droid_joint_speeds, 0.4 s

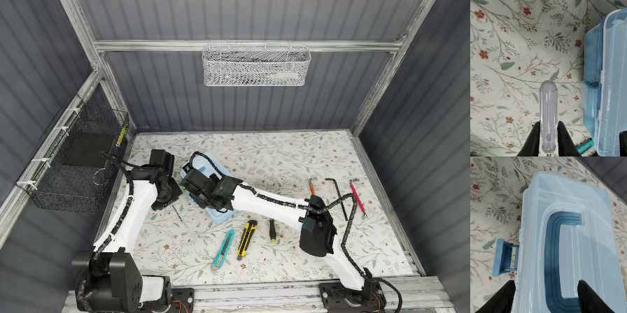R joints 63 132 123 -46 29 10, 332 171 149, 65 22 -73, 58 -77 28, 60. L joints -4 78 66 -62 -3 -38, 286 295 150, 27 4 -96, 54 -83 12, 16. Camera -120 84 879, 63 -3 -77, -4 -100 1

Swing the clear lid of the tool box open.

[0.00, 0.00, -0.10, 0.10, 0.00, 0.00, 0.33, 0.00, 0.00, 0.01, 0.00, 0.00, 0.00, 1.00]
